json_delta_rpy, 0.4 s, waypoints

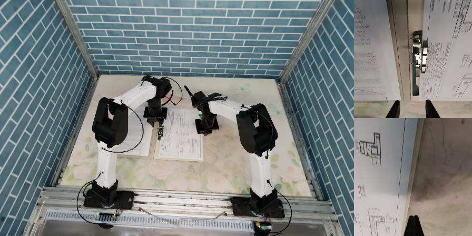R 329 -100 33, -1 -1 -100, 16 -99 1, 0. L 334 135 91, -13 1 -99, -1 -100 -1, 31. Camera -181 3 906, 56 4 -82, 5 -100 -1

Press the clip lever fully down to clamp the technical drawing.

{"right": {"position": {"x": -0.5, "y": 0.0, "z": -0.3}, "rotation": {"roll": 0.1, "pitch": 0.1, "yaw": 0.0}}, "left": {"position": {"x": 3.2, "y": -4.1, "z": -23.9}, "rotation": {"roll": 0.0, "pitch": 1.7, "yaw": 0.0}, "grip": 0.29}}
